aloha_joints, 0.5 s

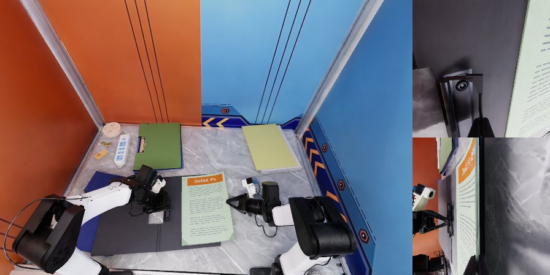R joints 2 96 20 27 -57 36, 269 -155 36, 34 85 -41, 3 -44 -90, 2. L joints -23 96 49 -28 28 -31, 254 106 27, 2 -52 -85, 5 -85 52, 4. Camera -56 -40 835, 65 -2 -76, -2 -100 1
[-0.409, 1.676, 0.850, -0.496, 0.487, -0.535, 0.04, 0.031, 1.672, 0.348, 0.468, -0.998, 0.625, 0.02]

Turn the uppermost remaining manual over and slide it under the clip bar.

[-0.409, 1.676, 0.850, -0.496, 0.487, -0.535, 0.00, 0.019, 1.687, 0.342, 0.484, -1.000, 0.621, 0.00]
